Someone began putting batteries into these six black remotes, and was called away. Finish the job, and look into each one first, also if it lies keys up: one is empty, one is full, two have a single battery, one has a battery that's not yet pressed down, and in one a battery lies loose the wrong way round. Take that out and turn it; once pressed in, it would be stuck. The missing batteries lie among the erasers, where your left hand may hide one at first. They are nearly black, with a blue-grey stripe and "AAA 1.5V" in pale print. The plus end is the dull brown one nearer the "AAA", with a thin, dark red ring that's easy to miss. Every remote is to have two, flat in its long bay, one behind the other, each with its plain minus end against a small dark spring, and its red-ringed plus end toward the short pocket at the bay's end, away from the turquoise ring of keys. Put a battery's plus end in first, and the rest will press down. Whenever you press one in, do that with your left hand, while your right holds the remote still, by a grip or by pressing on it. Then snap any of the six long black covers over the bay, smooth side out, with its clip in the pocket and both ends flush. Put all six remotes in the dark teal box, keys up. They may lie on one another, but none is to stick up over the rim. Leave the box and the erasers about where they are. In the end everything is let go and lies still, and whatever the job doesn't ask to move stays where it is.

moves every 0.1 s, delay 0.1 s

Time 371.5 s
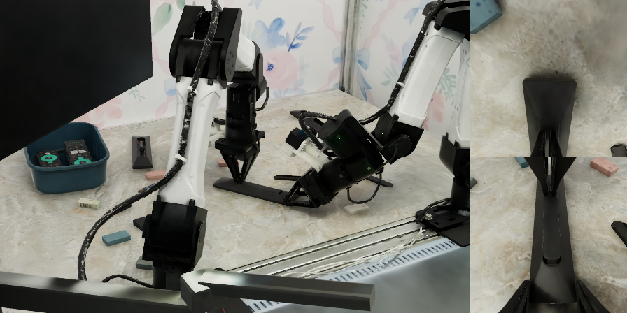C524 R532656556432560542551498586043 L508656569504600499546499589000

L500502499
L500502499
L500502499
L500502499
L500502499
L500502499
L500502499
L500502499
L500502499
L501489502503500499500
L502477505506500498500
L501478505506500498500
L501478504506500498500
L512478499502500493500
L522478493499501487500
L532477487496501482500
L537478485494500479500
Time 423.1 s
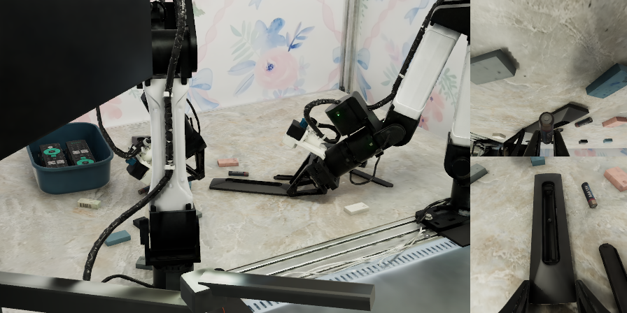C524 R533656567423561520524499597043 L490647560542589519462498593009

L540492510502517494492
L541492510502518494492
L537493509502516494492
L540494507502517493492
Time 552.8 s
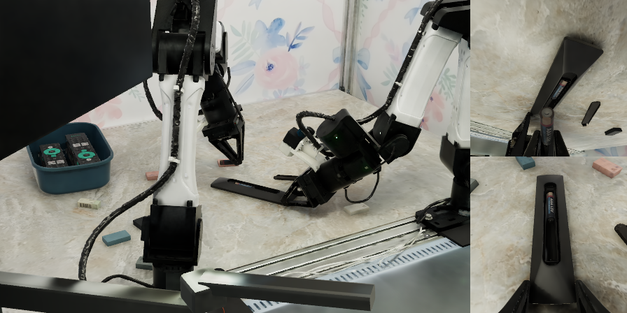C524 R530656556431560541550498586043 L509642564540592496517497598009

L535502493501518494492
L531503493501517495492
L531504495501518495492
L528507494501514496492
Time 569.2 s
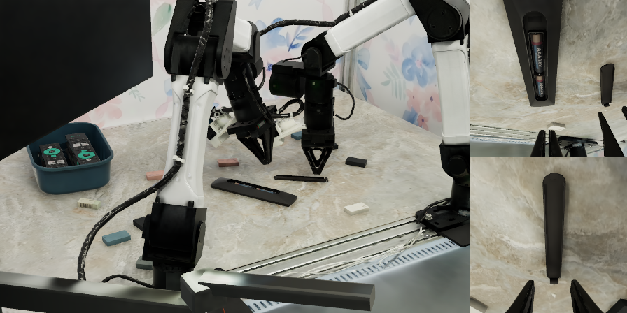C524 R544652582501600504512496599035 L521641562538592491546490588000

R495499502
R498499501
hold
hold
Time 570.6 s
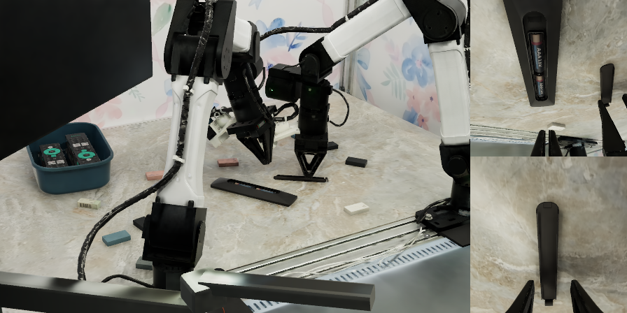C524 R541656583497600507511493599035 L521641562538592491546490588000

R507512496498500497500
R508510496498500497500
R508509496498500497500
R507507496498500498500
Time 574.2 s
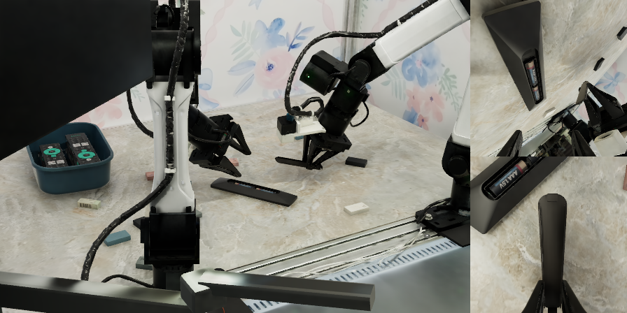C524 R540648577455588517470467590016 L508642559572564527534433566045

R464464511517480528500 L495471511529506486509
R464462511517480529500 L494470510529507486506
R463460511518480530500 L494469510529507487500
R463459511518480530500 L494469510530507487500
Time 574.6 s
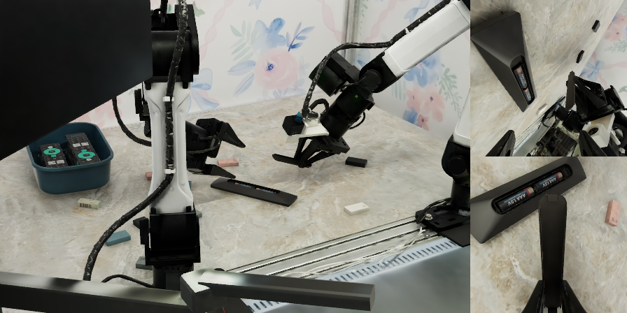C524 R537647577438577514461454580016 L505641560580549536526419553057

R464458509519480530500 L494471508529507487500
R464457509519479530500 L494474507528506487500
R465459508519479530500 L493476507527506488500
R467461508518479529500 L494477506524506489500
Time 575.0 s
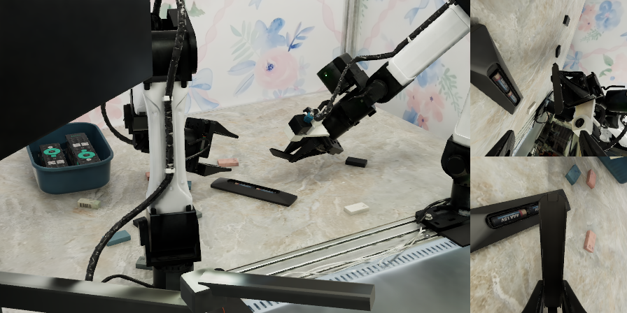C524 R532644577422562508458438566016 L503638561585531542516408536057

R468462507518479529500 L495476506522506490500
R469460506519479529500 L496476505520505492500
R470459505519479530500 L496478504519505493500
R472460504519479530500 L496480504517504494500
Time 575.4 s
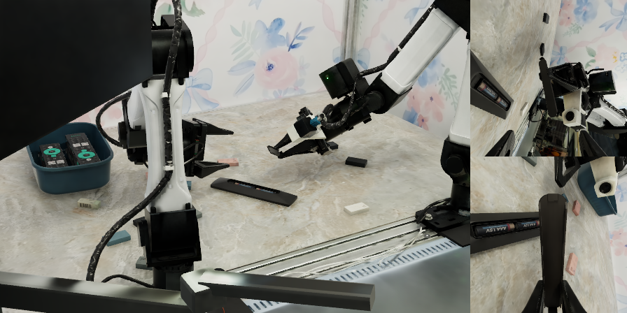C524 R526642577410544496460423550016 L501636562589516543507403521057

R473460504519480530500 L496481504516504495500
R475460504520480529500 L497482503514504496500
R475458504520480530500 L497481503514504497500
R475456505520480530500 L497482503513503497500
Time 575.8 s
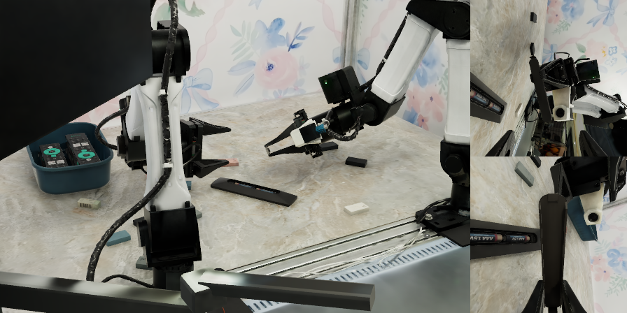C524 R522642577406530484466414538016 L500635563590509543503401515057

R474455506521480531500 L497483503512503498500
R476457505521480531500 L499484503512503498500
R478459504521480530500 L500483504512503498500
R481462503520480529500 L508484507511502499500
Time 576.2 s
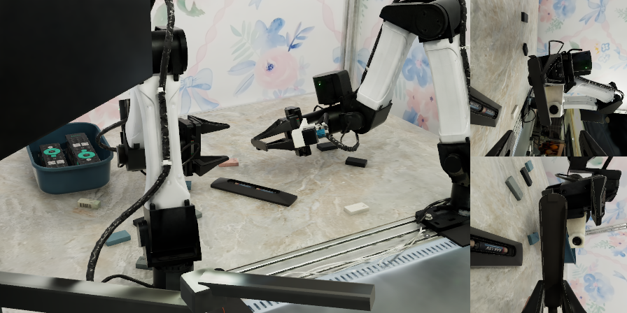C524 R517638577406513468479405523016 L500634564591503542499401510057

R482463503520481529500 L516484509510502500500
R488468503516486523500 L514483508510501501500
R493473504512492517500 L509486507509501501500
R497475504509497512500 L508488510508499501500
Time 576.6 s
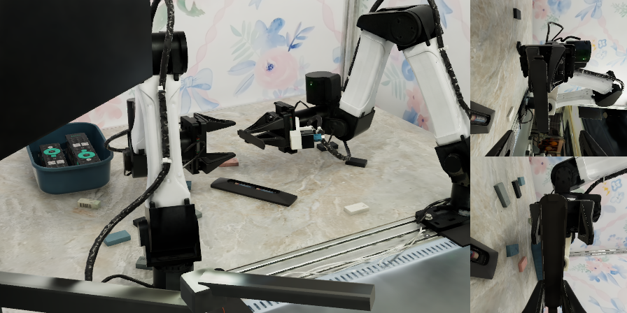C524 R512635577412499453495401510016 L503633565592500540497400507057

R496478507507499509500 L512489513508499501500
R495481508506501507500 L517488514508499502500
R495482509505501507500 L513488512508499502500
R496484508505502506500 L509488512508498502500
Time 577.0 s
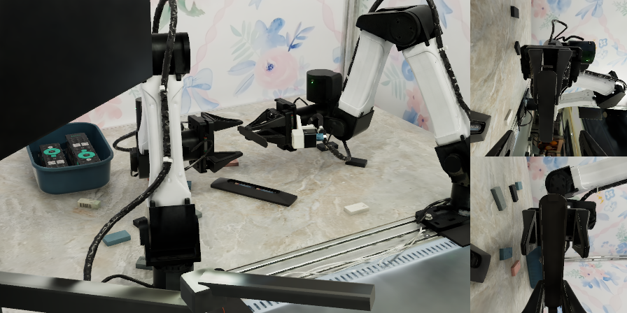C524 R513633577414497450499400507016 L507633567592500539497400507057

R497489506503501504500 L507488512507498501500
R499493503 L508488512507499501500
R499495502 L509489511507499501500
R500497501 L507490509507499501500
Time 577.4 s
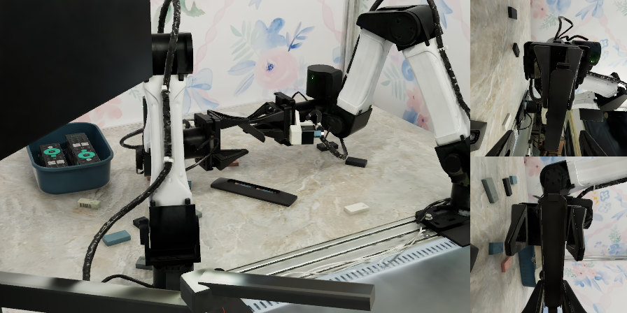C524 R512631579413495450504400504016 L510632569592500540497400507057

R500497500 L507490509507499501500
R500497500 L507489509507499501500
R500498500 L506489509507499501500
L504489508507499501500
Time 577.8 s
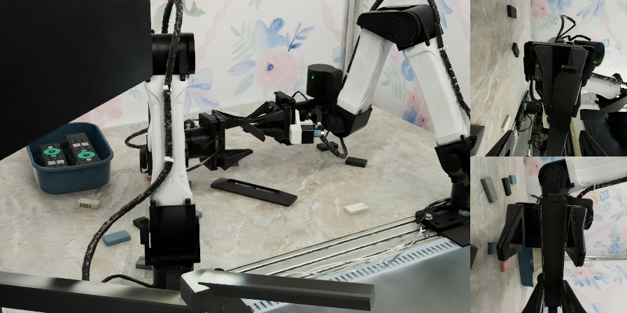C524 R512630579413495450504400504016 L512633569592500540498400507057

L501489507507499501500
L501490506507499501500
L501490506507499501500
L501490506507500501500
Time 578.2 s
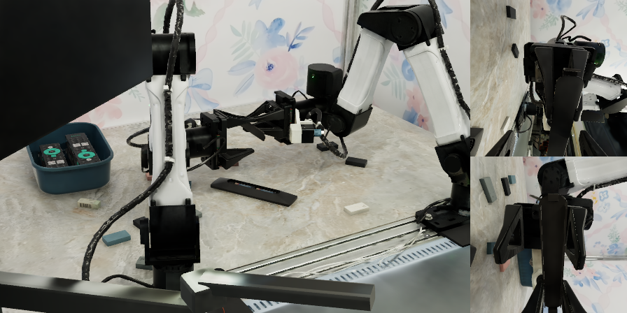C524 R512630579413495450504400503016 L512632570592500540498400506057

L501490504506500501500
L501493502505500500500
L501496500503500500500
L500497500
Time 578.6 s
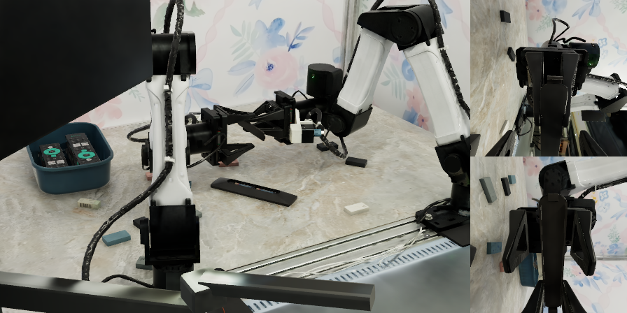C524 R512630579413495450504400503016 L513630571592499540498400502057

hold
hold
hold
L500501500499500500460
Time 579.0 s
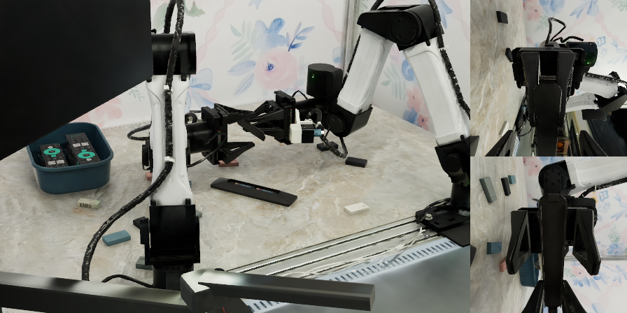C524 R512630579413495450504400503016 L513630571592499540498400500057

L500501500500500500460
L500501500500500500471
L500501500500500500492
L500500500500500500494
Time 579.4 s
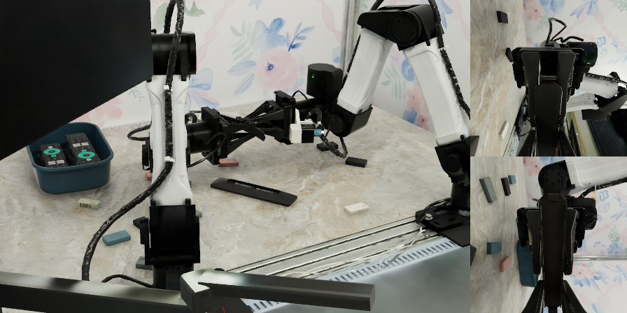C524 R512630579413495450504400504016 L513630571592499540498400500017

L500500500500500500494
L500500500500500500494
L500500500500500500504
hold
R500500500500500500523
R500500500500500500523
R500500500501500500514
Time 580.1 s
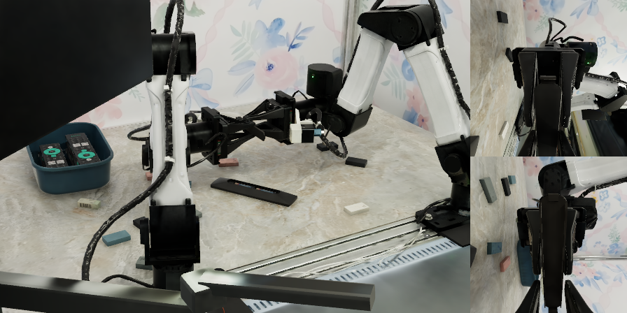C524 R512630579413495450504400504038 L513630571592499540498400500016

hold
hold
hold
R512499504499502500500
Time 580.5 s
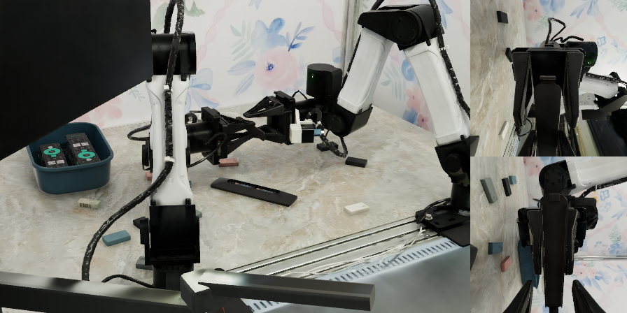C524 R512630579413495450503400504038 L513630571592499540498400500016

R524500508497503500500
R528501506491507497500
R525501500486510496500
R519499493482511495500
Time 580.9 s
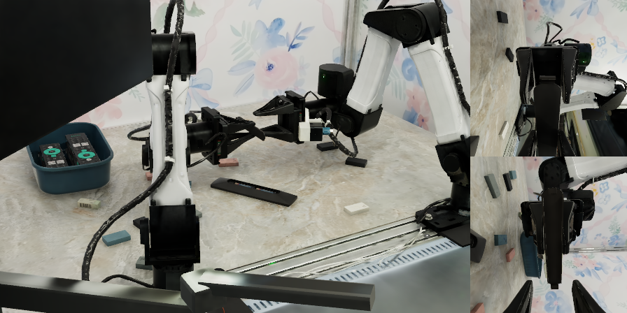C524 R518631581410495456501400508038 L513630571592499540498400500016

R515497493481514495500
R511497493480515495505 L495503498498499502500
R510497492479516495505 L490506496497499503500
R508498491478517495506 L491507496495498505500
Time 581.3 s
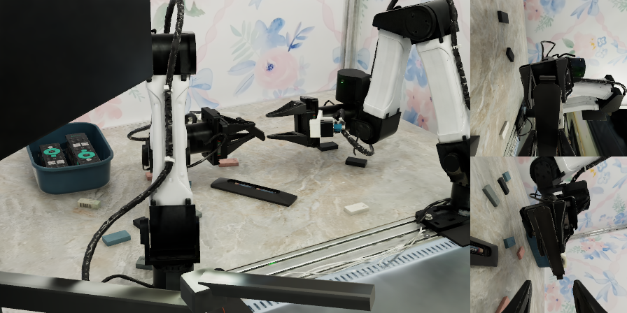C524 R524630578405495471497404528042 L513631571592500540499400502016

R507499490478517495500 L494505496494497507500
R505499490478518495505 L497503497493496509500
R505500491478518494500 L498505498491496510500
R505501491478519494505 L500508499489495511500
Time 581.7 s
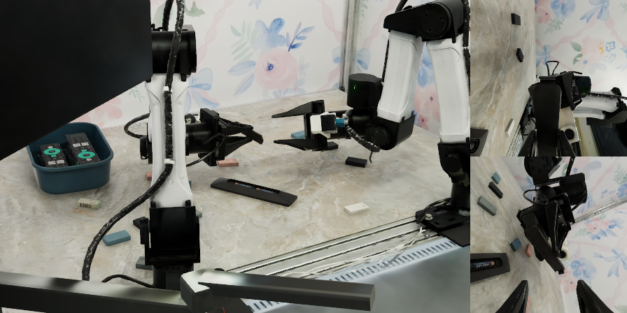C524 R526629573401496484496411545047 L511632571590507543504400507016

R505504493477519493500 L500510500488495512500
R505508493476519492506 L503511499486494514500
R505512494475520491500 L505511498484494516500
R506514494474520490505 L505511498482493518500
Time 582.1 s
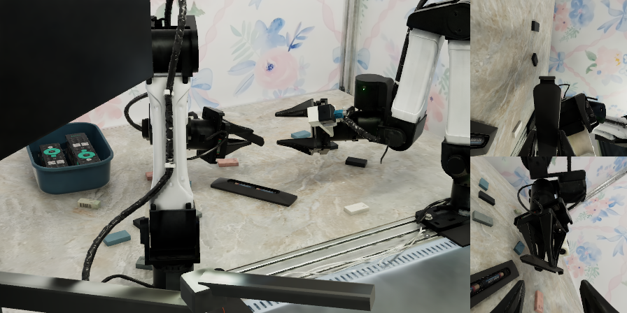C524 R527627568400499499500420561054 L512634572586522546515403519016

R507516494474520489500 L504512498481493519500
R508519495474521489505 L503514497480492520500
R509523495474521488500 L502515495479492520500
R510528496474521487500 L501515494478492520500
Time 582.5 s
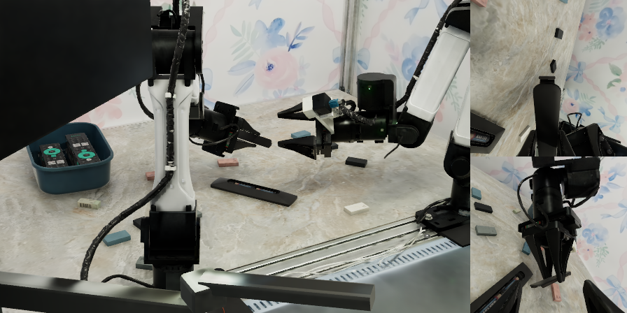C524 R527625563401506513506435576059 L515637574578544546529411536016

R510529497475521487500 L500512494478491520500
R510529498476521488500 L499512494478491521500
R508526497476521489500 L499516492477490520500
R506522498477521491500 L498521491475490520500
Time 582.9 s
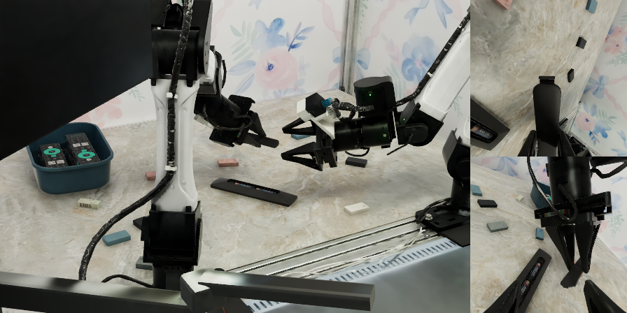C524 R529631559406522526513452587060 L518637576565564542541425551016

R505518498477521492500 L497524489473489521500
R505518499477521492500 L497523488473489521500
R506519499477521492500 L496520487474489521500
R506520499478521493500 L495519485474489521500
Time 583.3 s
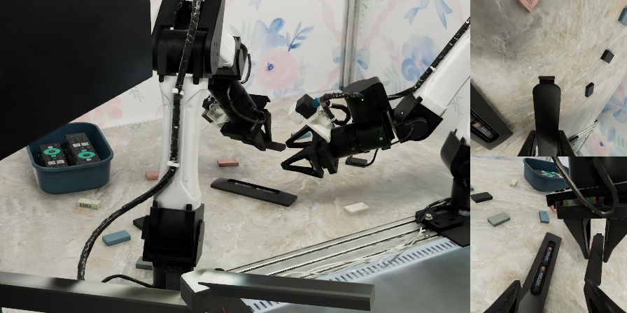C524 R529635557414537535525470592060 L521640578548581533549444567016

R506522498478520493500 L494519484474489521500
R505524498478520492500 L493518482474489522500
R505526498478519491500 L493517481473489522500
R504525498483515494500 L491515479476490520500
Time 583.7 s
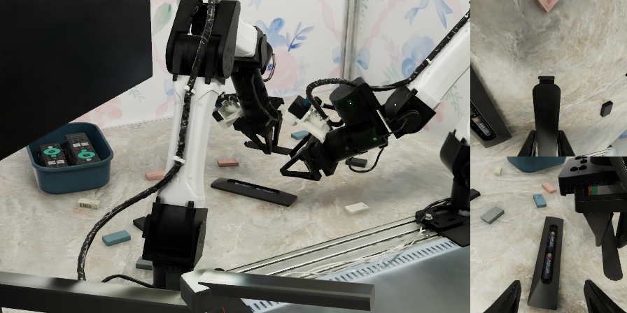C524 R530639557424550540539487591060 L524643580532593520551466579016

R504524498489511496500 L489512477480492516500
R504522498494507497500 L486509475483494513500
R501517498496505499500 L487506477485495511500
R500514498498503500500 L490505482487496510500
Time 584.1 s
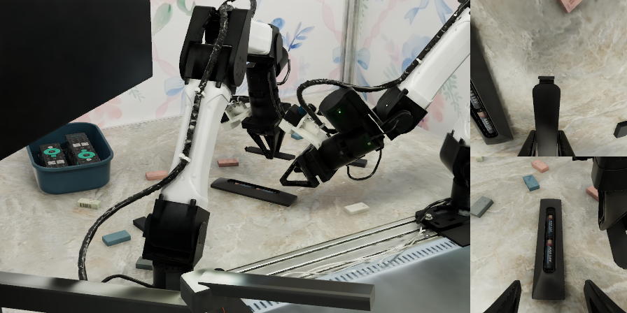C524 R530645557431559541548495588060 L524646580520598510549482586016

R500514498498503500500 L492505483488497509500
R500513498 L493506482488497508500
R500513498 L492505482489497508500
R500510498 L492504482490498507500
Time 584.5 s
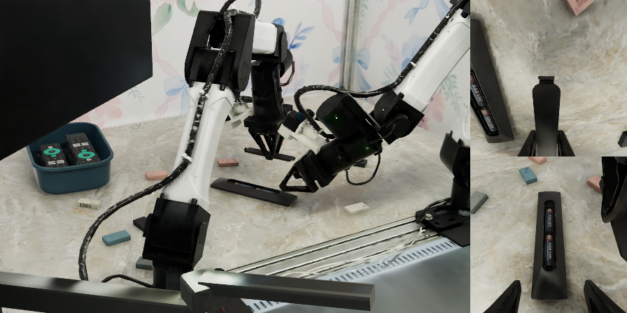C524 R530648557432561541549497587060 L525646580515599505547488587016

R500507498 L492503483491498506500
R499504498 L492502484492499505500
R500504498 L492502485493499505500
R500505498 L492502485493499504500
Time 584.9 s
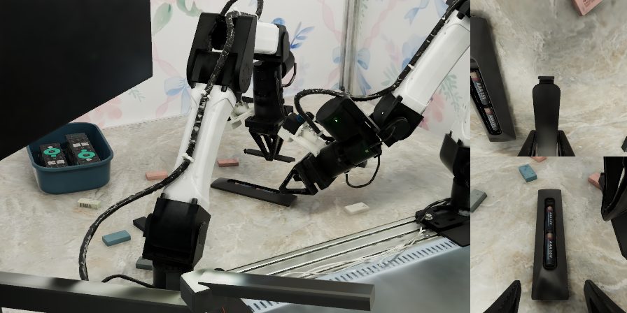C524 R530649557432561541550497587060 L524647579513599503546491588016

R501505498 L494502487494499504500
R501505499 L495502489495500503500
R501502500 L497501493497500502500
L499500497
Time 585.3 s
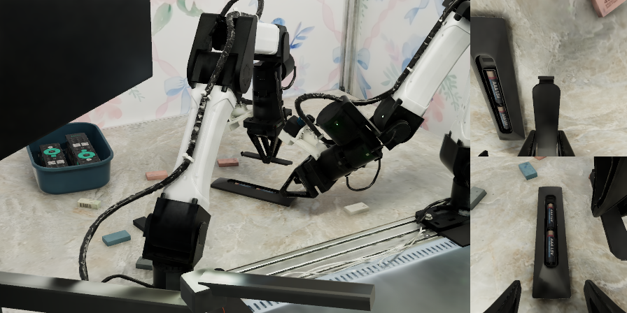C524 R531650556432561542550497586060 L523647576509600498546498589016

hold
hold
hold
hold
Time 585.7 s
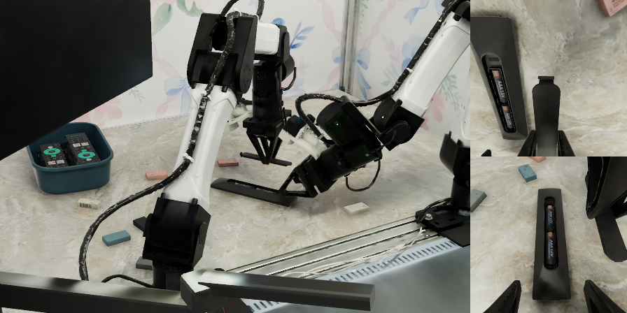C524 R530650556432560542551497586060 L523647576509600497546499589016

R500509500 L492500489502500499500
R500515500 L484500479503500499500
R500516500 L483497478504500499500
R499510500 L489490489509500497500
R495503499499500503500 L493491499512501496500
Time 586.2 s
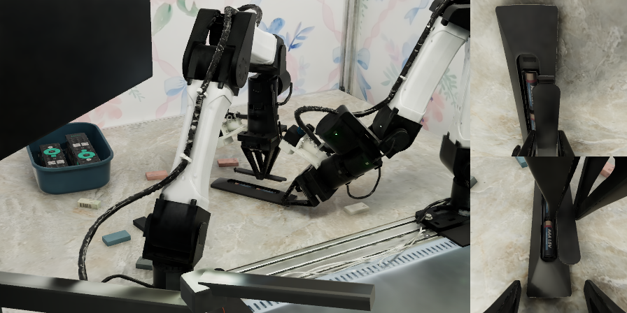C524 R532655556434562542550495586060 L519651567507599492546504589016

R495502499499500503500 L493499497509501497500
R497503499 L493502498508501498500
R498502500 L495498503508500498500
L496496505506500498500
